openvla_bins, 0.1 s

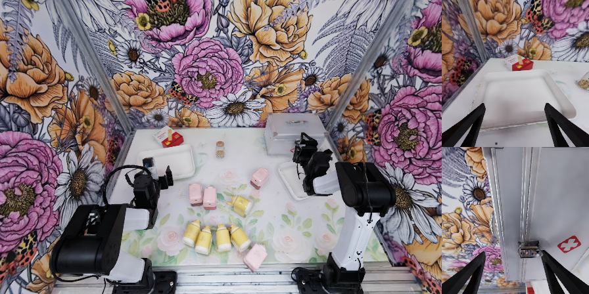R 369 -25 884, 0 -75 66, -1 66 75, 85. L -271 97 810, -12 -55 83, 99 -9 8, 93. Camera 798, 0 -65 -76

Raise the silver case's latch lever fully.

128 128 126 128 128 128 234 128 128 128 128 128 128 255
